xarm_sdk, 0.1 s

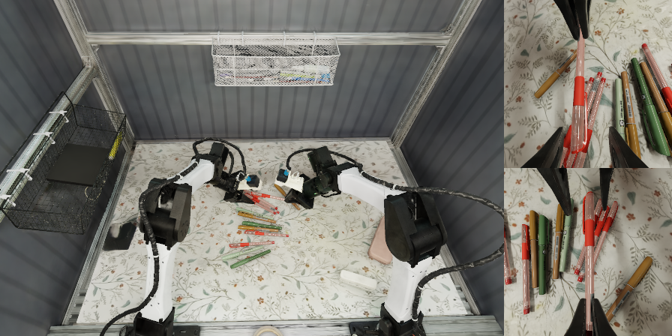R 395 -69 81, 16 61 -77, 97 -26 0, 8. L 422 54 67, -5 -76 -65, -94 25 -22, 47. Camera -134 61 877, 64 -1 -77, -2 -100 -1
right.set_servo_cartesian([395.0, -68.5, 81.3, -179.9, -39.3, 74.8])
right.set_gripper_position(72)
left.set_servo_cartesian([422.0, 53.8, 67.1, -161.3, -46.8, -118.6])
left.set_gripper_position(418)

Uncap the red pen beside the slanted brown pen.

right.set_servo_cartesian([393.2, -67.2, 79.2, -179.3, -39.1, 74.5])
right.set_gripper_position(37)
left.set_servo_cartesian([419.5, 48.3, 73.2, -160.3, -45.8, -118.3])
left.set_gripper_position(411)
